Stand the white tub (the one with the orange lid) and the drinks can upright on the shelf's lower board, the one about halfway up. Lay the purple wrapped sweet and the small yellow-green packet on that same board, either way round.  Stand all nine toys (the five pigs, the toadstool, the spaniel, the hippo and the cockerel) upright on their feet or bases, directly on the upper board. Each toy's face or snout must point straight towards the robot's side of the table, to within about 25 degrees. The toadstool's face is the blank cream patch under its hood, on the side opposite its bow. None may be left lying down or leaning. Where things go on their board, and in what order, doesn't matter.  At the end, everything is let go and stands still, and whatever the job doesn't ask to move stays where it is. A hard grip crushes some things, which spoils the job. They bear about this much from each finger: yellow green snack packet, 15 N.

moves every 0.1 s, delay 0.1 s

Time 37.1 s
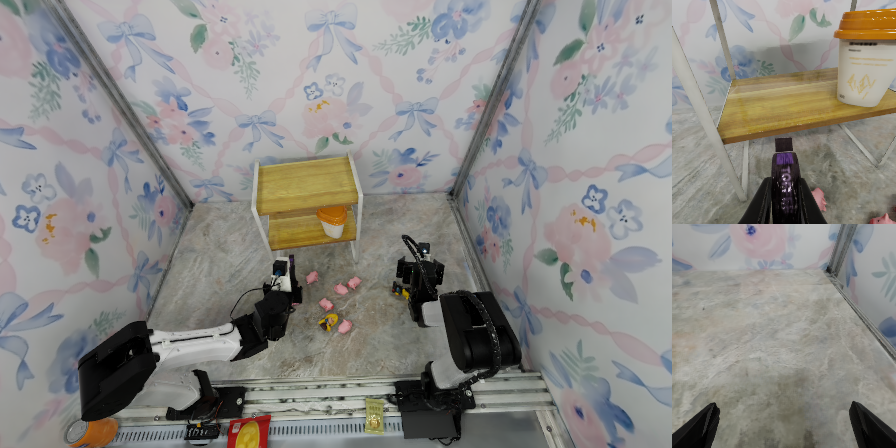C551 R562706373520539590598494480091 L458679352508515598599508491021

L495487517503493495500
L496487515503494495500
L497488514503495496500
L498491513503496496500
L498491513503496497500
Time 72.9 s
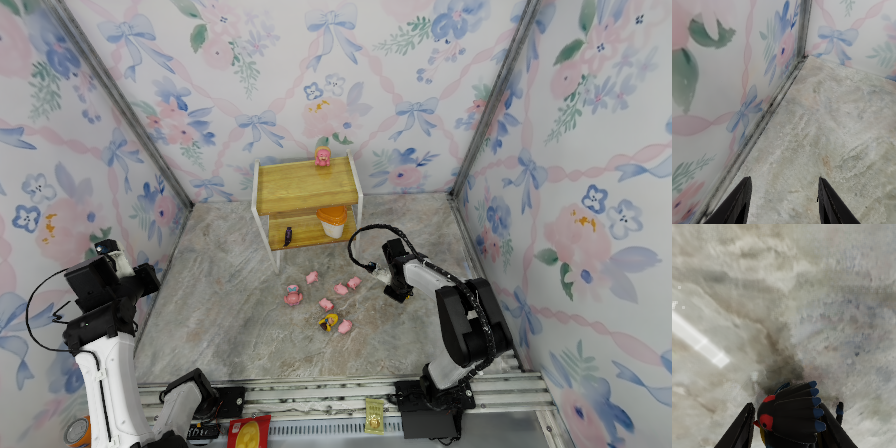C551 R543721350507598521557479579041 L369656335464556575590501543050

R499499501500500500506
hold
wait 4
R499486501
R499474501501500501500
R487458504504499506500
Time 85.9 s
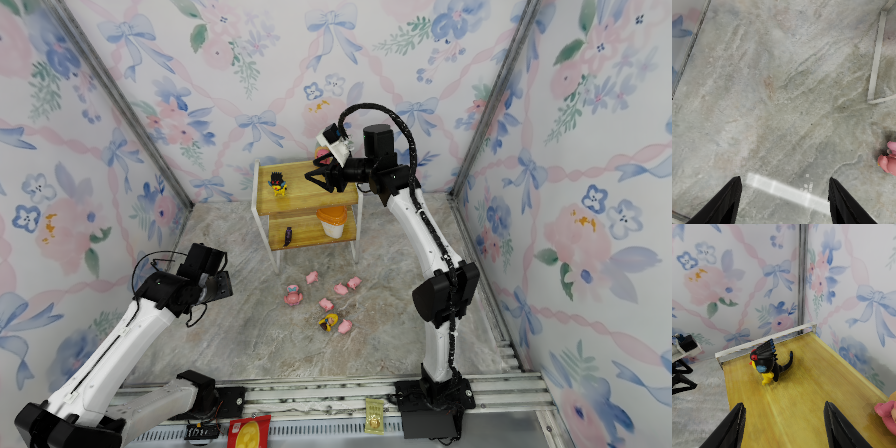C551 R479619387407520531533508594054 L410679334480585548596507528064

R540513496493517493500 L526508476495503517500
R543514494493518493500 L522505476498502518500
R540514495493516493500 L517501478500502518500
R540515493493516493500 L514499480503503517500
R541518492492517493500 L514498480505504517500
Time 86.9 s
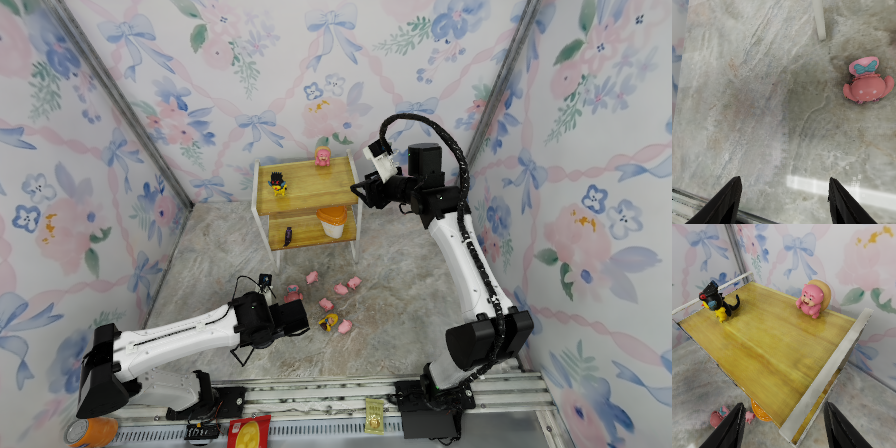C551 R510626380430538560568512572054 L439687317467578553593537502065

R541525484492516495500 L516500477509509513500
R541526484491516495500 L517502476509510513500
R528521489493512496500 L508498485508506510500
R527520489493512496500 L509497485508505508500
R529523487492513496500 L512497483509506507500
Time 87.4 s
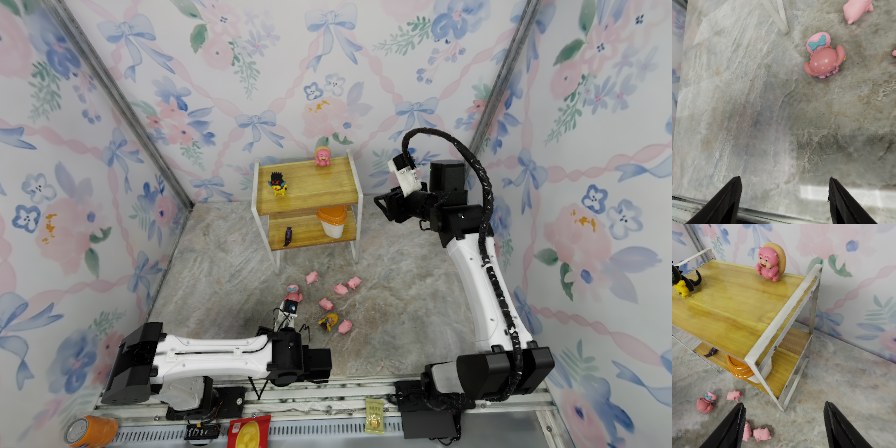C551 R525631374444545570581511557054 L450692307469572562588546491065

R535527483491515496500 L519499478509508508500
R529521486493512497500 L512498484508506508500
R527521485493512497500 L511497485508504506500
R528523484493513496500 L514496484509504504500
R533528481491515496500 L521498479509506504500
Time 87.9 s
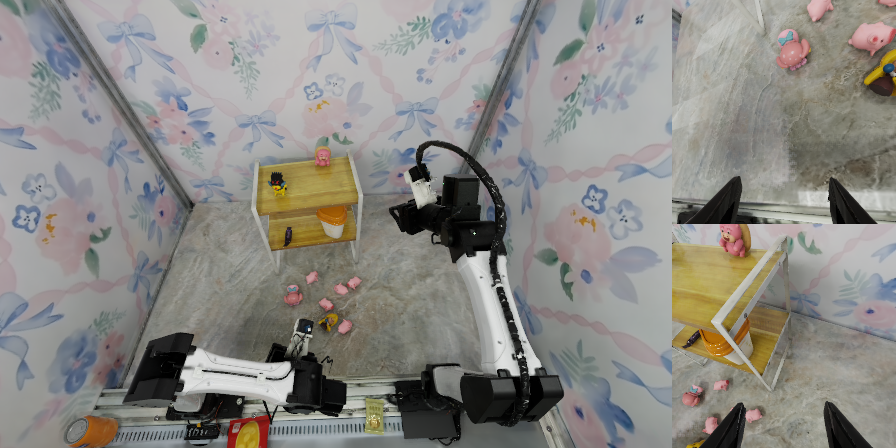C551 R536636368457550575589511544054 L460696299473569567587547487065

R526522486492512497500 L513497484509505505500
R526521485493512497500 L512497486508504503500
R527524483492513497500 L514497485508503502500
R532529478491516497500 L521498481509504501500
R524522483493512497500 L514497485508504503500
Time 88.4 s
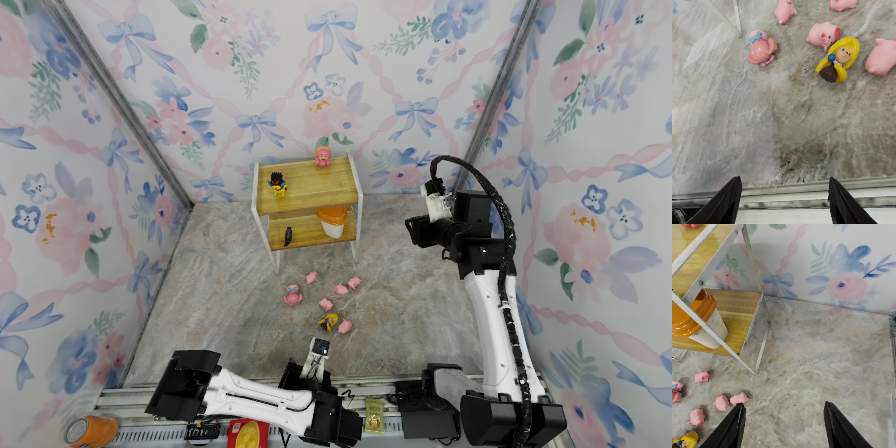C551 R547643362472556578596509528054 L471699289481568571589542484065

R523522482493512497500 L513498486508503502500
R525524481492513497500 L515498486507502500500
R530529477491516497500 L522501481507502499500
R523524482492512498500 L513500486507502501500
R522523481492512498500 L513501486507501500500
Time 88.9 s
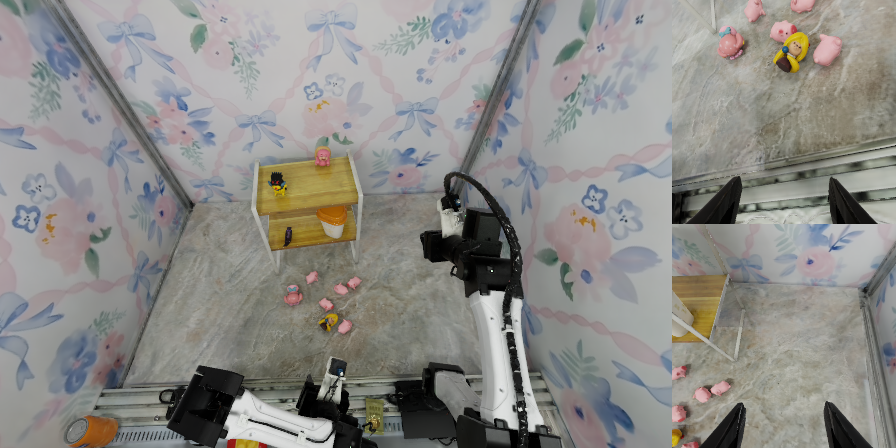C551 R556649354487561579599507511054 L483703280488568573592535482065

R523524479492513497500 L515502485507501499500
R526529474491515497500 L522504480506501497500
R520523479492512498500 L513502486506501500500
R518521481493511498500 L513503487506500499500
R517521482492511498500 L516504487505499497500
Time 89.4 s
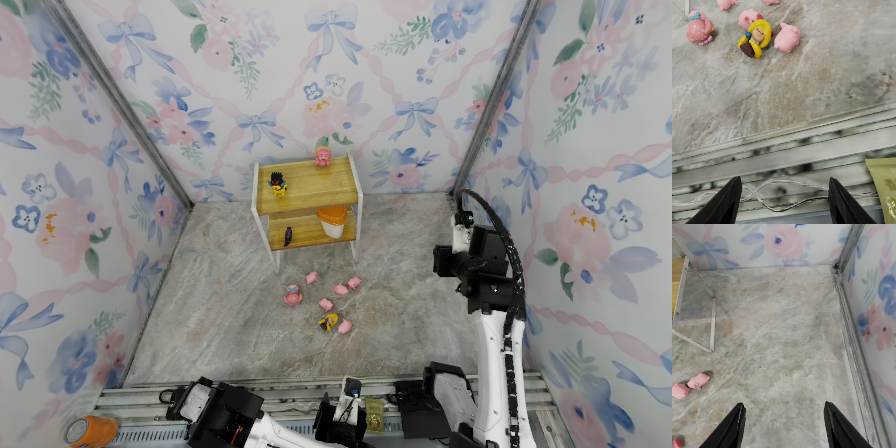C551 R564654347501564577600504496054 L493707272495569573595526482065

R519525479492512498500 L522508482505499495500
R515520483493510499500 L512506487505500499500
R510515490494506499500 L513507487505500498500
R505511496495503500500 L515506488504499497500
R504510498495502500500 L518507487503499496500
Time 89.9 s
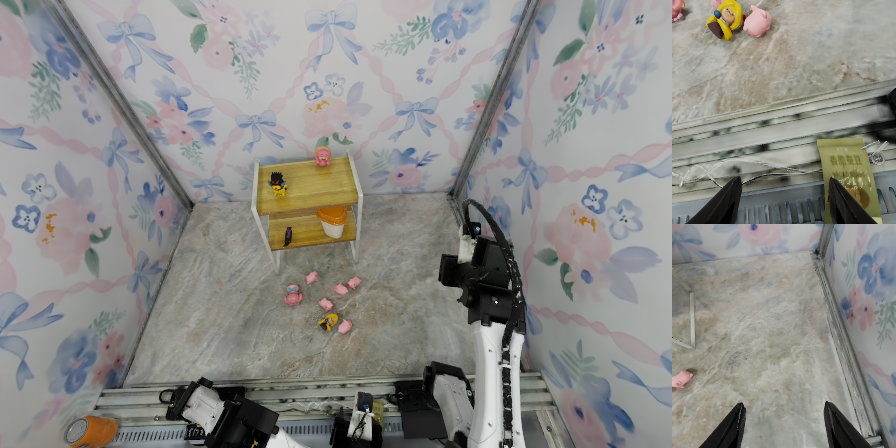C551 R569658342509567574599502486054 L504711265501570571598514484065

R503510498495502500500 L511507490504499498500
R503510498495502500500 L507506493504499499500
R502508498496501501500 L505505495504499500500
R501506499 L504505496504499500500
R500504499 L502505497504500501500
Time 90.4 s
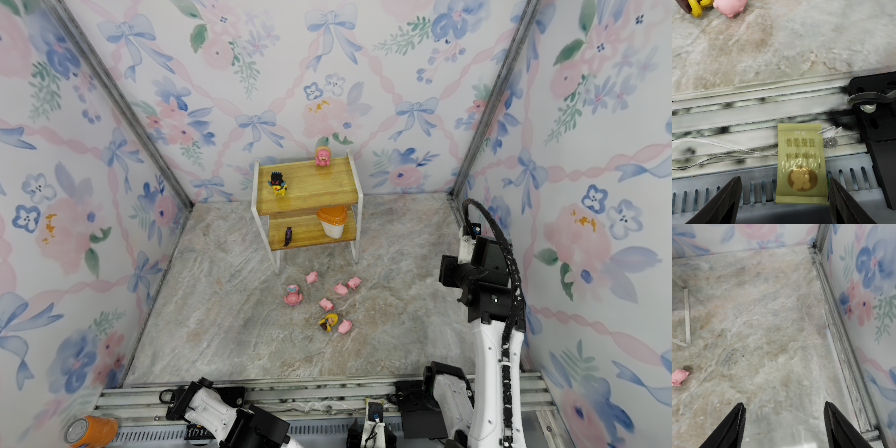C551 R570660341511569572599501484054 L512714260507572570599504487065

L500505497505500502500
L499505497505500502500
L499504498505500502500
L498504499505500503500
L498503500505501503500
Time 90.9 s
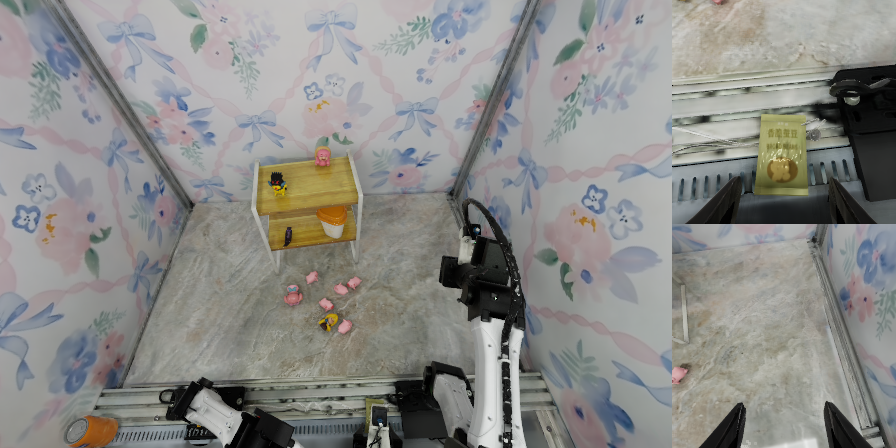C551 R570661341511570571599501484054 L516716257509572569599498488065

L495503501505501504500
L492502502506501505500
L492502503506501505500
L492502503506501505500
L491502503506501506500
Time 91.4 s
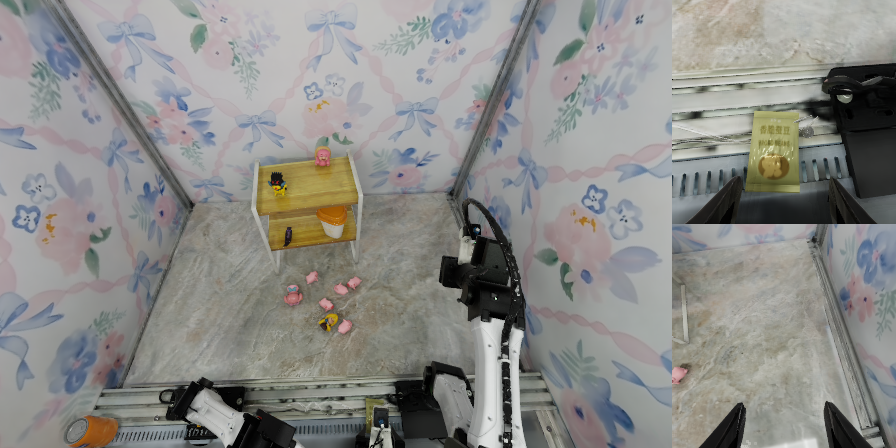C551 R570661341511570571599501484054 L517716257510572568599496489065

L491502503506501506500
L491501504506501506500
L492499504505501505500
L495496504503501503500
L498496503
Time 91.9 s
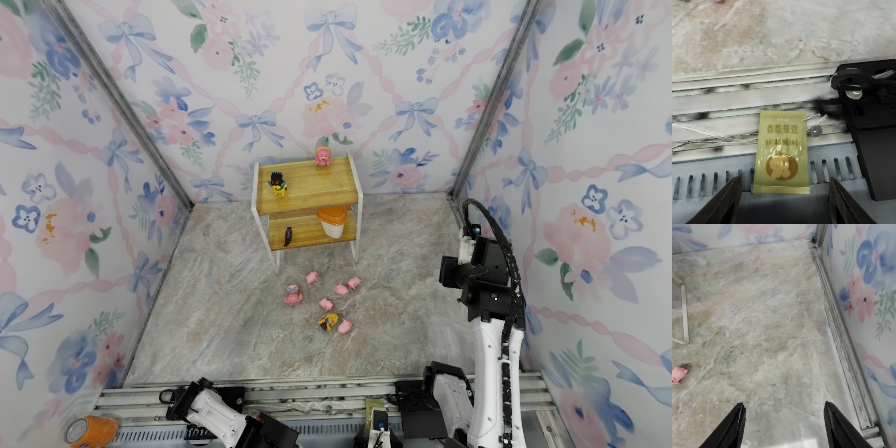C551 R570661341511570571599501484054 L515717257508570571599501488065

L499498502
hold
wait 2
L501504506
L501509511
L503510513
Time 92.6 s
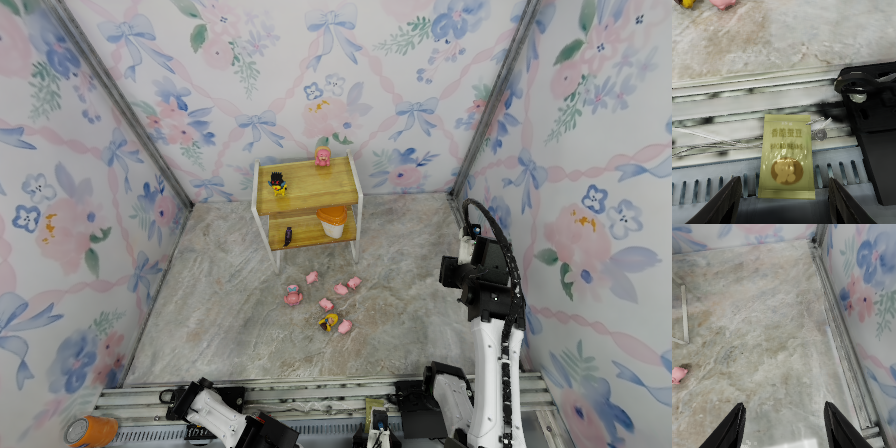C551 R570661341511570571599501484054 L514718258507569572599504487065

L507506513498499497500
L510498509498499494500
L510496506498500494500
L508497504498500495500
L508498504497500495500
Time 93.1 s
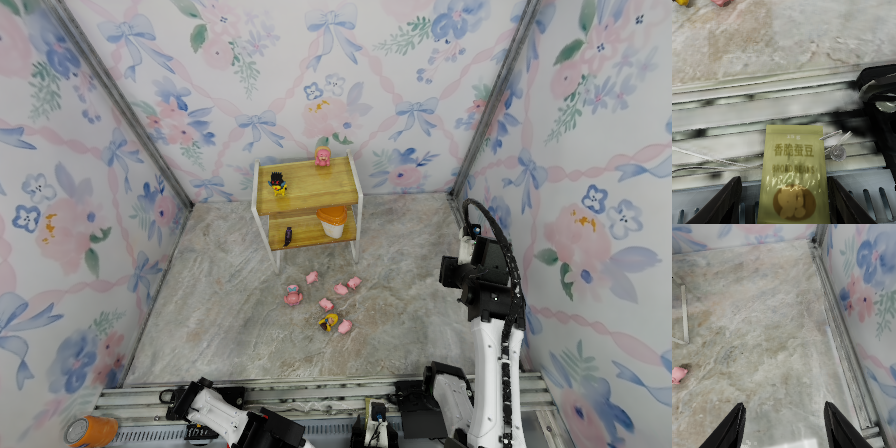C551 R570661341511570571599501484054 L513722262505568573599506488065

L507500506497500496500
L507502507497500496500
L506502506497500497500
L505502504496499497500
L504502502496499498500
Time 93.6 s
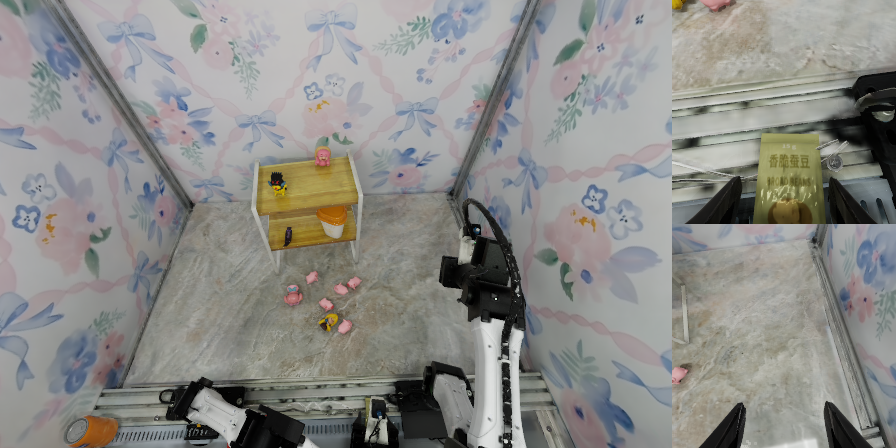C551 R570661341510570571599501484054 L514723264507567574599504487065

L504502501496499498500
L503502501496499498500
L503502500495499499500
L502502500496499499500
L502502499496499499500
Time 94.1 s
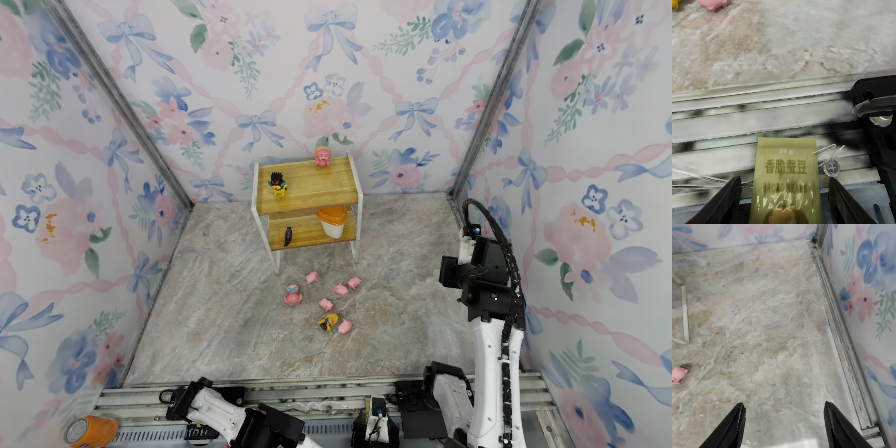C551 R570661341510570571599501484054 L515723265508567574599503487065

L500502498
L499501498
L499501498
L499501498
L500501498
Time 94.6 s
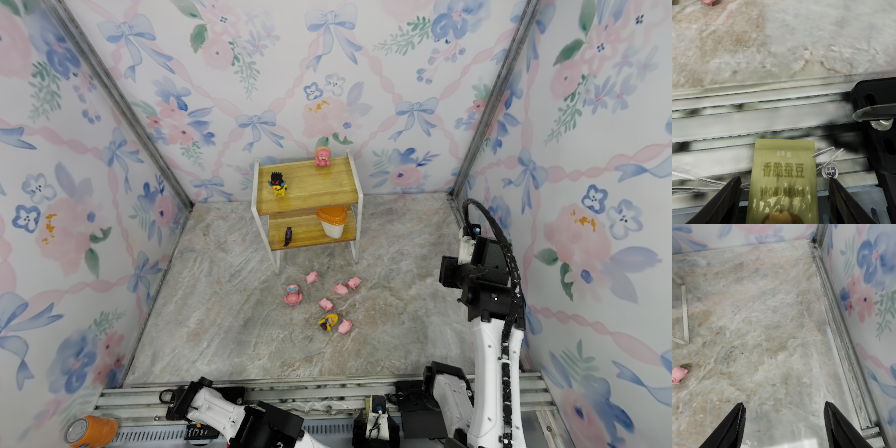C551 R570661341510570571599501484054 L516723265508569572599501488065

L499501498
L499501498
L499501498500500501495
L499501498500500501495
L499501499500500501495
L498500500500500501495
L498501500500500501495
L498501501500500502495
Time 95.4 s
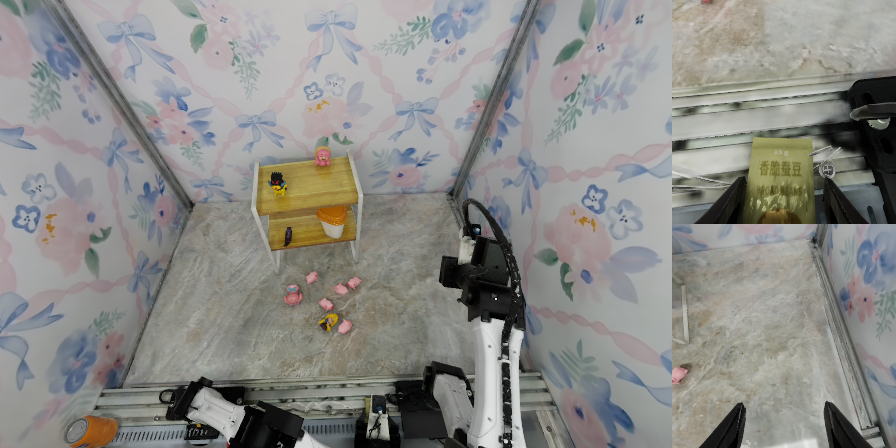C551 R570661341510570571599501484054 L516723265508569571599500488057

L498500501501500502495
L498500501501500502495
L498500501501500501495
L499500502501500501495
L499500502501500501495
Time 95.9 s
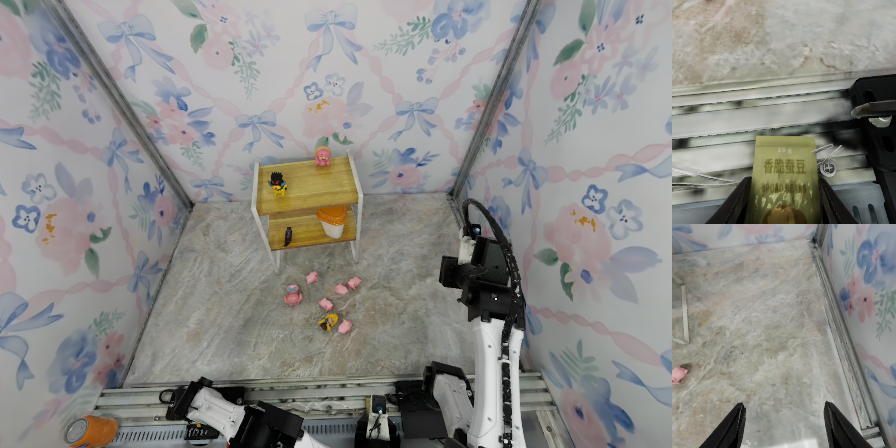C551 R570661341510570571599501484054 L516723265508570571599501488048

L499500502502500501495
hold
hold
L503501501
L504501501
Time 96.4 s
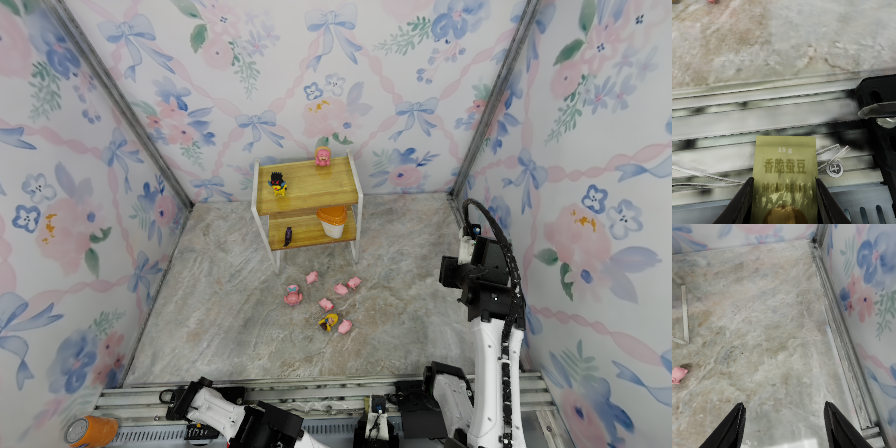C551 R570661341510570571599501484054 L515723265506570571599503488043

L503501501
L503501501
L503501501
L503501500
L503501500
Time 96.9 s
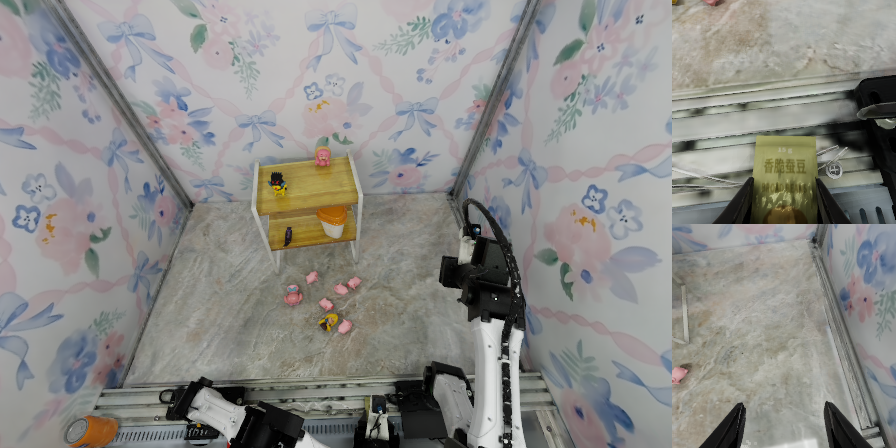C551 R570661341510570571599501484054 L515723265506569572599504488043

L502500499
L502500499
L502500499
hold
hold
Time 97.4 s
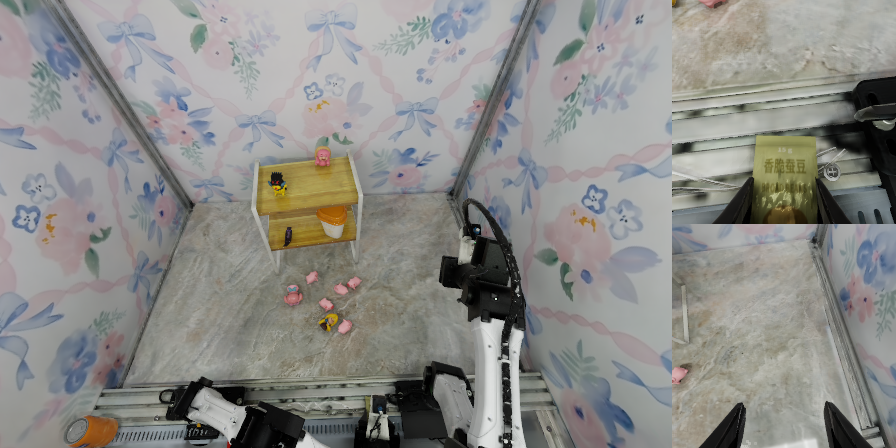C551 R570661341510570571599501484054 L515723265507569572599503488042

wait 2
L500491497
L500481495
L494468492498503501500
L485458489499506505500
L473452487498510509500
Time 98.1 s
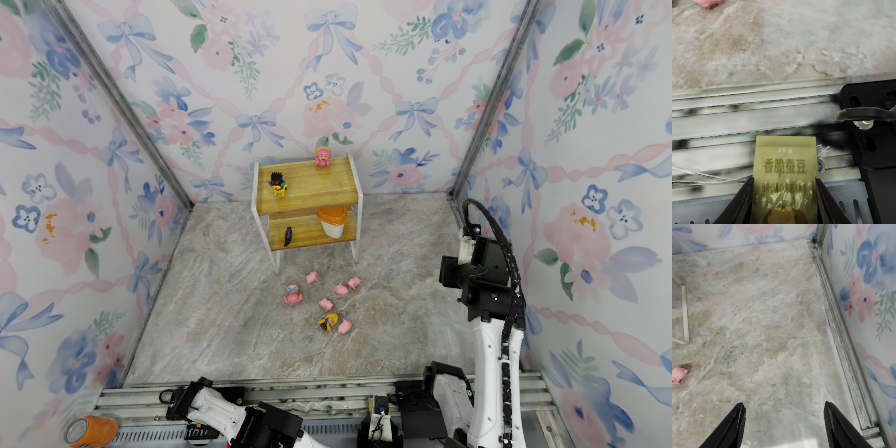C551 R570661341510570571599501484054 L517721264509569571599500488042

L467444485497513510500
L459441486496516512500
L455444487496519514500
L449449491495521516500
L445453494495522517500
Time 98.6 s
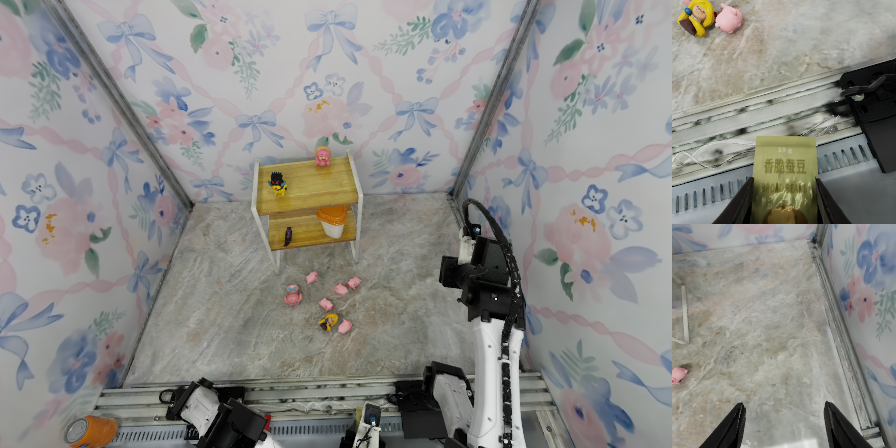C551 R570661341510570571599501484054 L506704257513574566595509471042

L450459508494518517500
L457463520493515516500
L463469528492512516500
L467473537491508514500
L471476539491506513500
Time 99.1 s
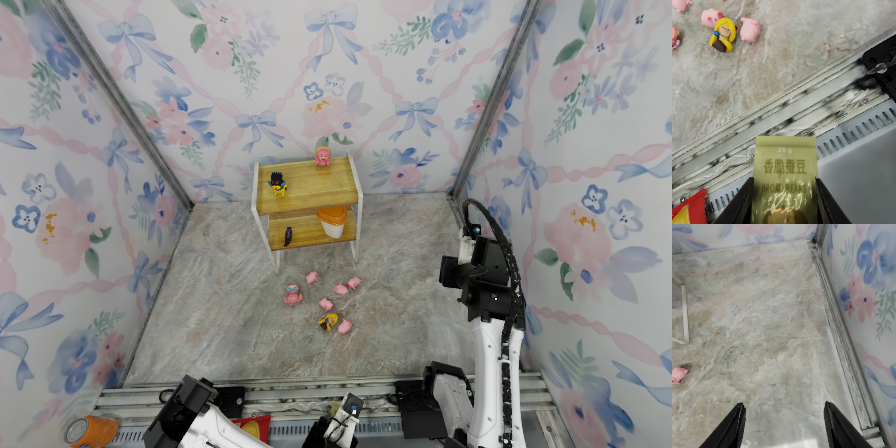C551 R570661341510570571599501484054 L491691261512582556586520453042

L472477540490506511500
L478483527492506509500
L478484526492505507500
L478484528491504506500
L476482535490503505500
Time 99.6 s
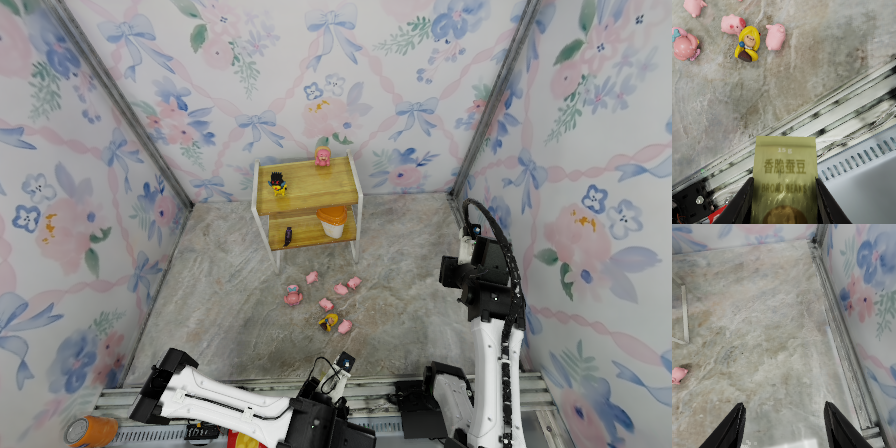C551 R570661341510570571599501484054 L485685275505588547583522449042

L480483528492502503500
L479483526492503502500
L478484525491504502500
L475483531490503501500
L479484525492502500500
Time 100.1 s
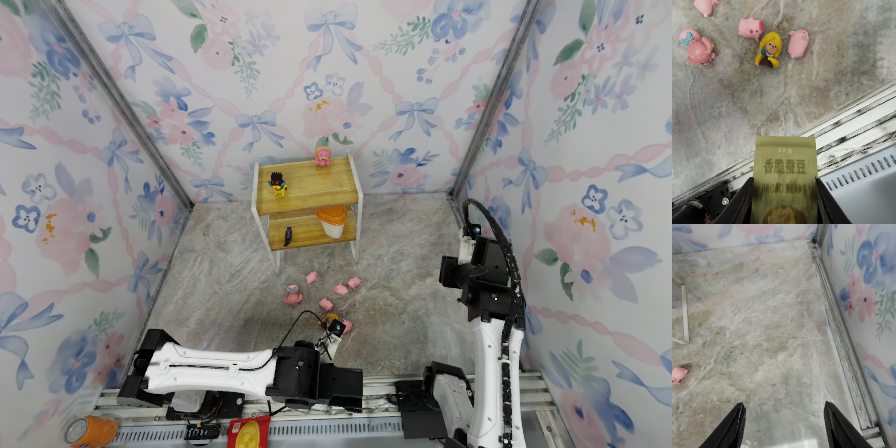C551 R570661341510570571599501484054 L480681288502593537584519449042

L478484522493503499500
L477485522492503498500
L475483529492502497500
L478484522494502497500
L479484518495503496500
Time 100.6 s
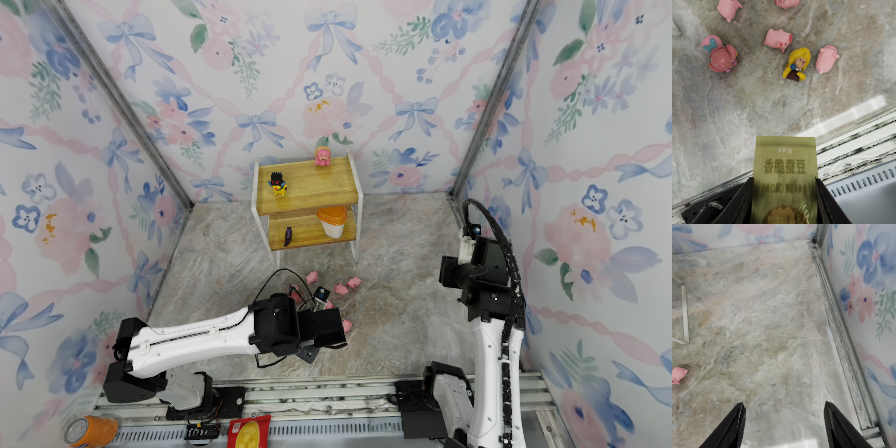C551 R570661341510570571599501484054 L472676302503596529587512452042

L478483518495504494500
L474480526495502492500
L479482519496502493500
L480482515498503493500
L480481515498504492500
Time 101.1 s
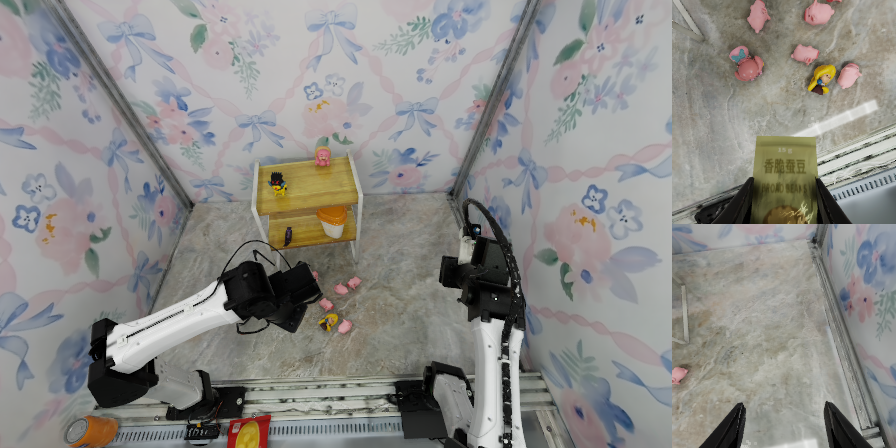C551 R570661341510570571599501484054 L464672313506597525589506454042

L474477523498502490500
L479478517500502491500
L480477514501503491500
L481476513502505490500
L474473520503503488500
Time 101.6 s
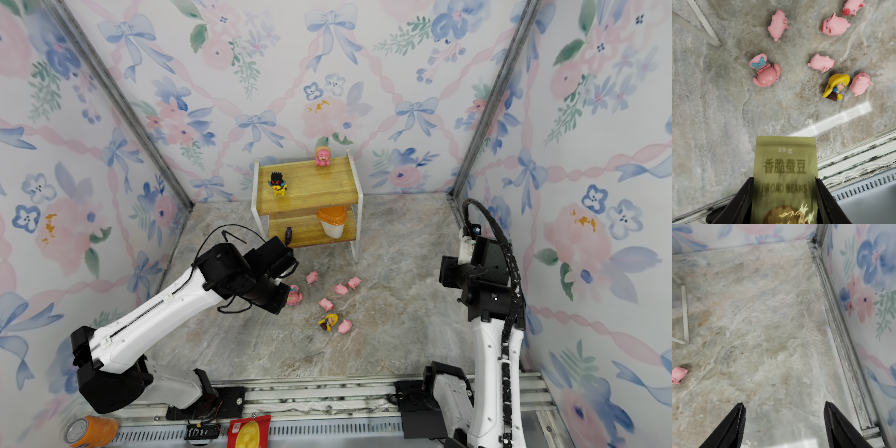C551 R570661341510570571599501484054 L454668322511597522590499457042

L480475514504503490500
L482474512505506489500
L481474513506508489500
L474472520506507488500
L482474513507507489500
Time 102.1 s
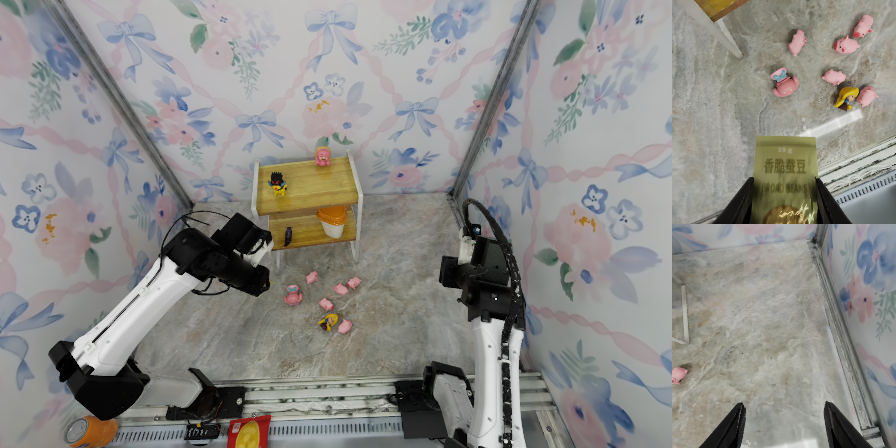C551 R570661341510570571599501484054 L443663331518595523591492460042

L487473513509511488500
L487473514510514487500
L481470523512514486500
L482469529514517485500
L489471531515522484500
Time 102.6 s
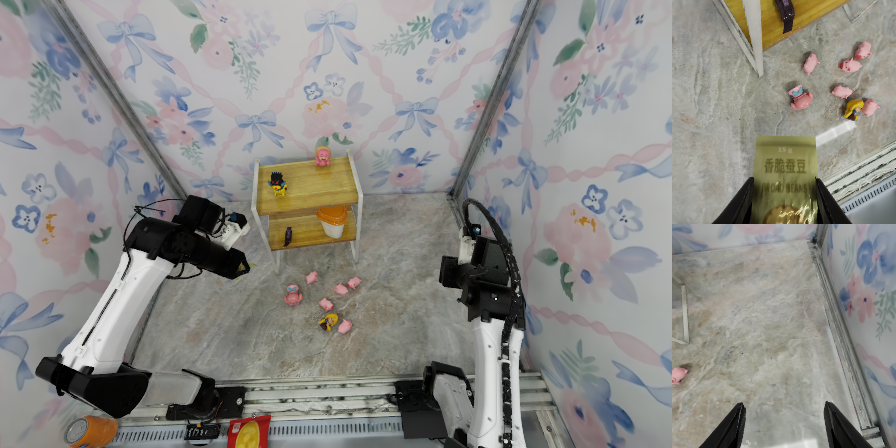C551 R570661341510570571599501484054 L431657340529591528589485456042

L497478525513521487500
L500482527515523486500
L500481530517525485500
L499480538520526483500
L499482542521526482500
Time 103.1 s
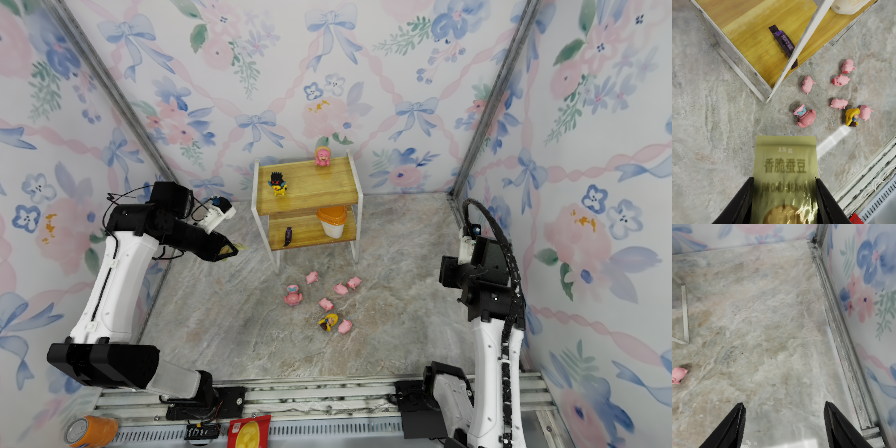C551 R570661341510570571599501484054 L423654352546583530577479440042

L504486540522527481500
L506486539523526481500
L507488538524525480500
L508489538524523480500
L508493537525522479500
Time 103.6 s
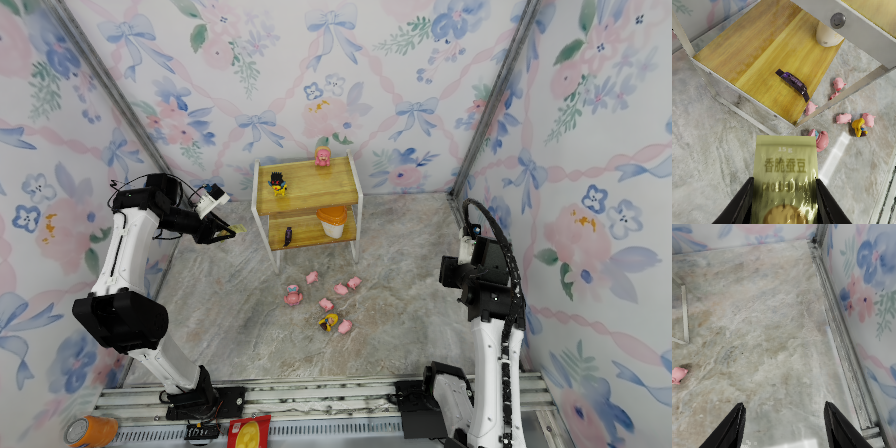C551 R570661341510570571599501484054 L419658370567569527556477420042

L508496537525520478500
L508490525521515482500
L508492525521513482500
L508493526522513480500
L507491523519511482500
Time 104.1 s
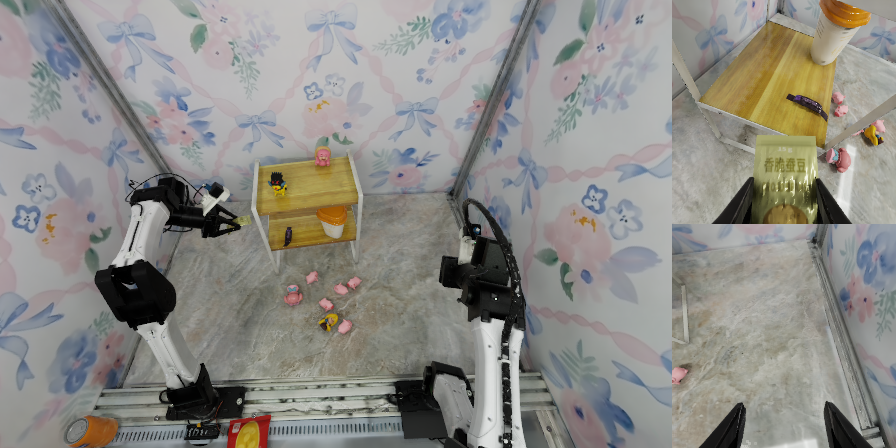C551 R570661341510570571599501484054 L420665383583551524537483408042

L506499523517510482500
L506499519517508483500
L507496518517508483500
L506492514515506485500
L506491512513505486500
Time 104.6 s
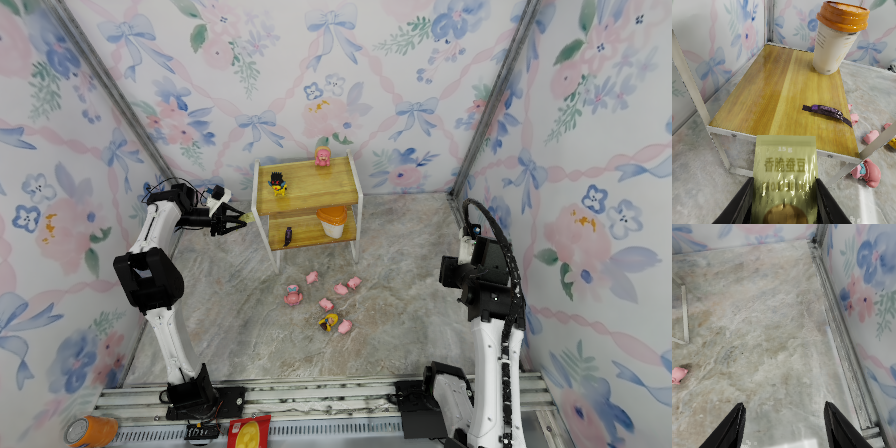C551 R570661341510570571599501484054 L421672392591535521526491404042

L506490508512504487500
L506489508511503488500
L505490507510503489500
L505491506509503489500
L505492506508503490500
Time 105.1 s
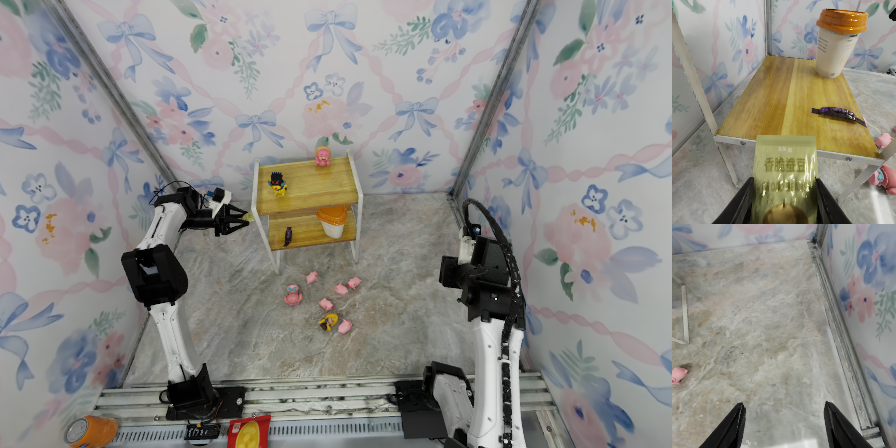C551 R570661341510570571599501484054 L422675395594527520522496403042

L505491505508503490500
L505489505509502490500
L505486503508502491500
L504485501506502492500
L504486500504502493500
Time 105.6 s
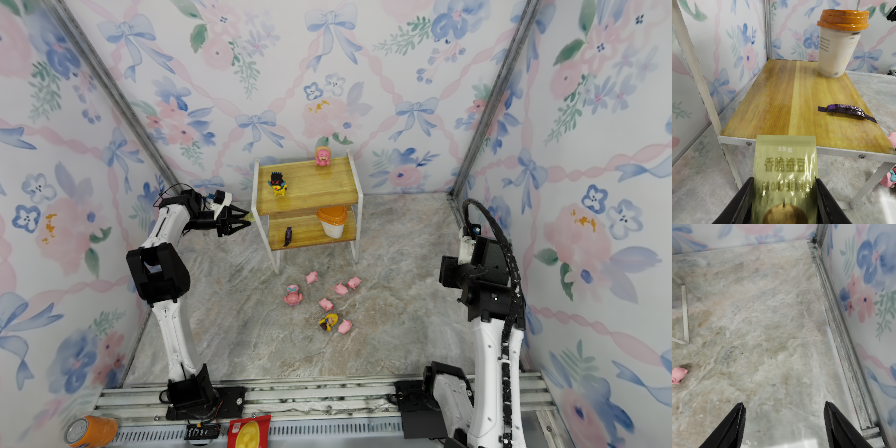C551 R570661341510570571599501484054 L422678397595522520521500402042

L504486499504501493500
L504486498503501493500
L504485497503501493500
L504482498503501494500
L503485498503501496500
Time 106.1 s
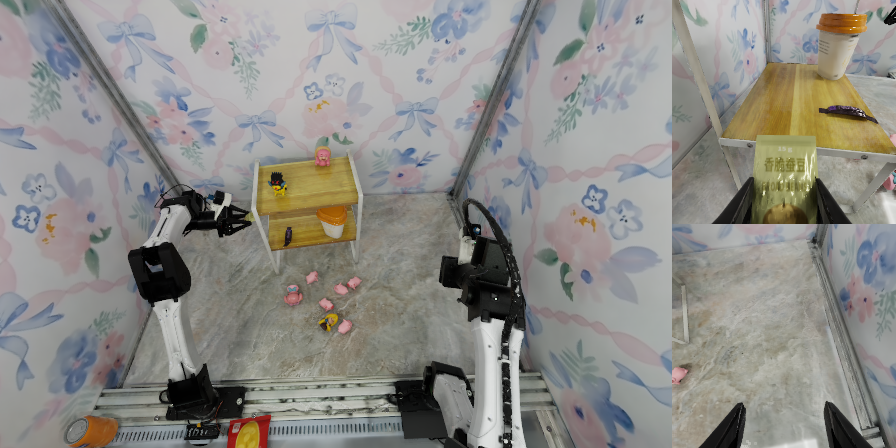C551 R570661341510570571599501484054 L422678398596519520520500402042

L502488498502501498500
L502490498
L501493499
L501498499
hold
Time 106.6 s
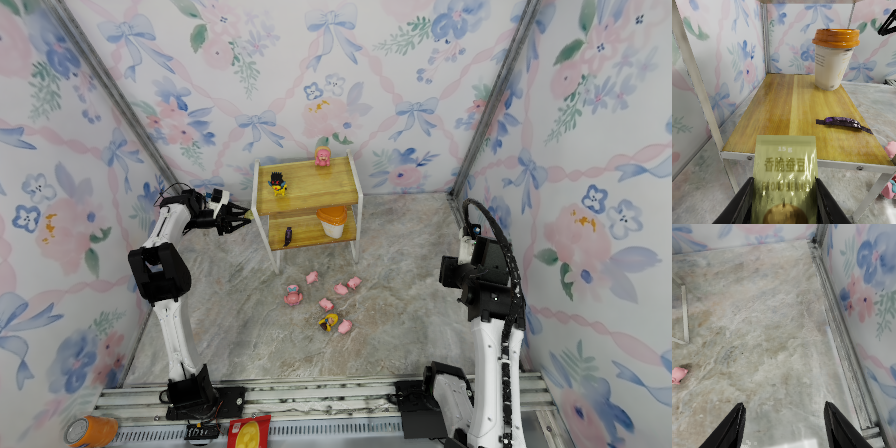C551 R570661341510570571599501484054 L423675398597515519519501402042

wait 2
L502499500
L505499501
L507499502
L509500502
L508502503
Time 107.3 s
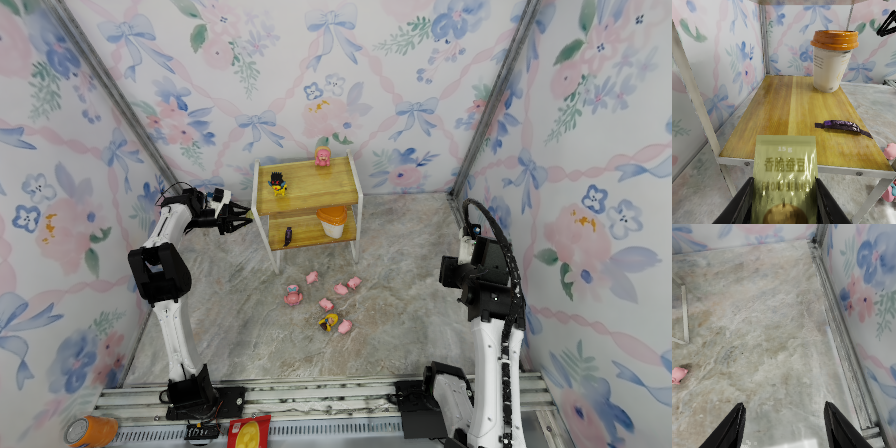C551 R570661341510570571599501484054 L425674397597515519519502402042

L508503503500499500500
L507504504
L507503505
L508501506
L508501506
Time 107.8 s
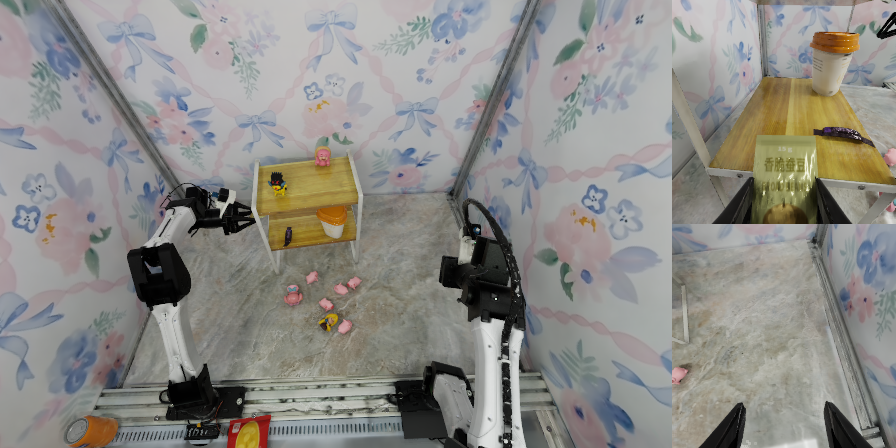C551 R570661341510570571599501484054 L428674398597515518518500402042

L509501505
L508502505
L508502505
L508502506
L509502506502498502500
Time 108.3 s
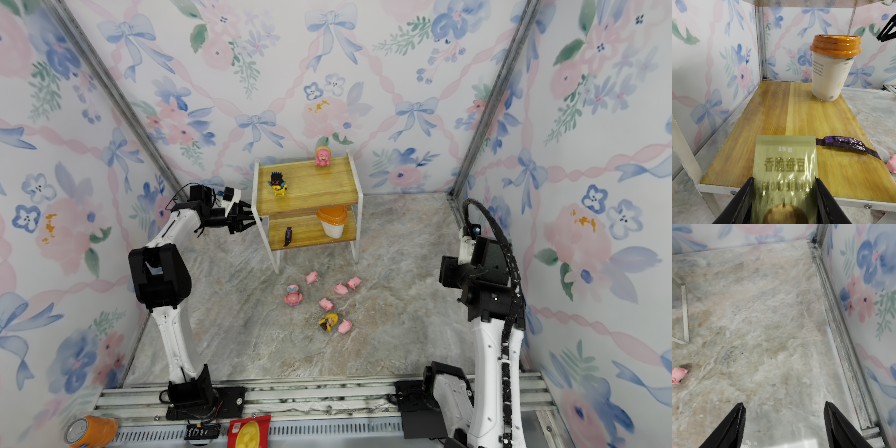C551 R570661341510570571599501484054 L433674398597514518518500402042

L510503507502498502500
L510503507502498502500
L510503508502498503500
L511503508502497503500
L512503508502497503500
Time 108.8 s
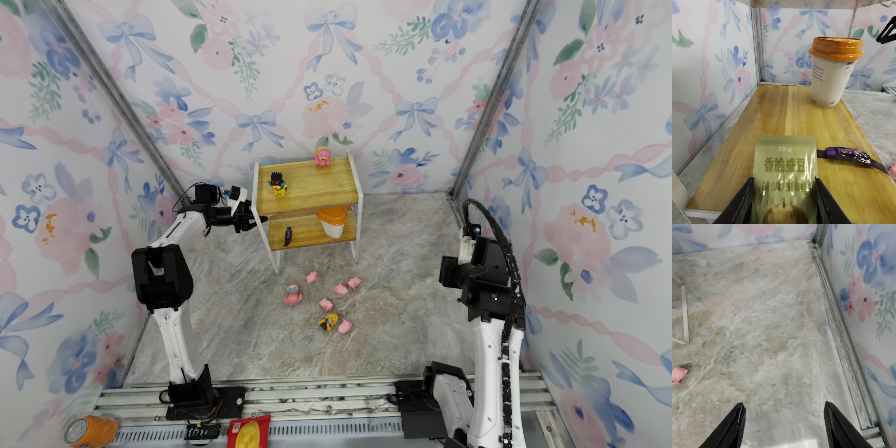C551 R570661341510570571599501484054 L437674399598513516517500401042

L513503508502497503500
L513502510502497502500
L513502510502496502500
L512502509502496502500
L508501509503496502500
